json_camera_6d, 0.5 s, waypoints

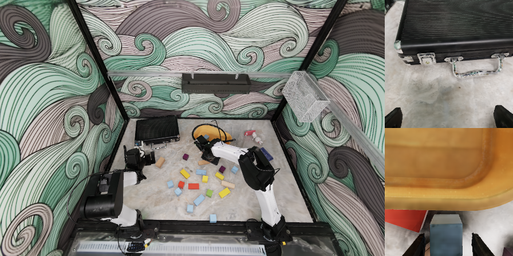R 124 190 972, 20 34 92, 88 34 -32, 47. L -282 154 937, -3 -29 96, 100 -8 0, 93. Camera 886, 0 -66 -76
{"right": {"position": [0.124, 0.190, 0.972], "rotation": [0.424, -0.877, 0.228, 0.883, 0.343, -0.322], "gripper": 0.047}, "left": {"position": [-0.282, 0.154, 0.937], "rotation": [-0.078, -0.954, -0.291, 0.997, -0.082, 0.001], "gripper": 0.093}}

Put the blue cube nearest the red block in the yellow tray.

{"right": {"position": [0.124, 0.187, 0.969], "rotation": [0.425, -0.876, 0.228, 0.882, 0.344, -0.320], "gripper": 0.003}, "left": {"position": [-0.282, 0.154, 0.937], "rotation": [-0.078, -0.953, -0.291, 0.997, -0.082, 0.001], "gripper": 0.093}}
